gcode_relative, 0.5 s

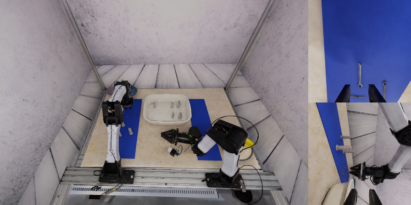R 214 36 127, 17 98 -3, 1 3 100, 14. L 485 316 44, 1 1 -100, 16 -99 -1, 23. Camera -157 50 862, 65 6 -76, 4 -100 -4

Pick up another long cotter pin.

T1 G91 G1 X0.0 Y0.0 Z0.0 A0.0 B0.0 C0.0 S14.3
T2 G91 G1 X3.5 Y0.1 Z-9.5 A0.0 B0.0 C0.0 S21.7
